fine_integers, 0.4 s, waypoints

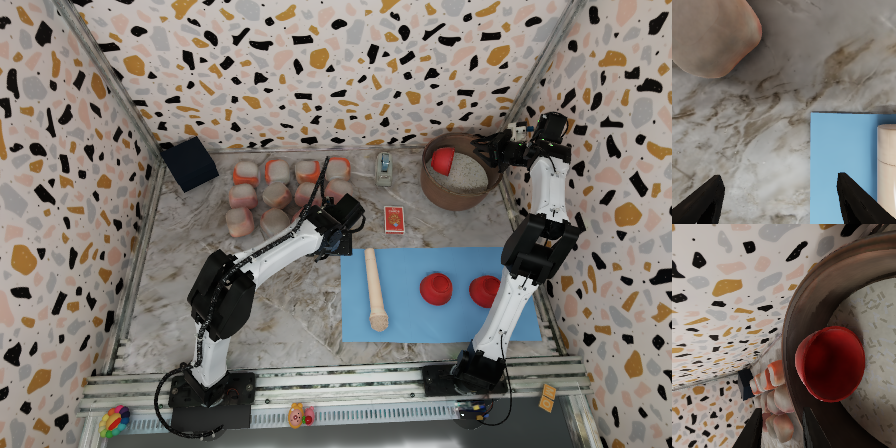R 576 -405 201, 66 57 -50, -31 -40 -86, 27. L 337 15 91, 30 -3 -95, -1 -100 2, 73. Camera -89 21 978, 49 -3 -87, -4 -100 1
57649,-40512,20056,-19922,7998,-5694,2708,33722,1538,9094,30799,-165,4805,7346

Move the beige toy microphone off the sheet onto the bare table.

57649,-40511,20050,-19922,8009,-5674,2686,22157,-8913,9743,31343,499,3892,7392
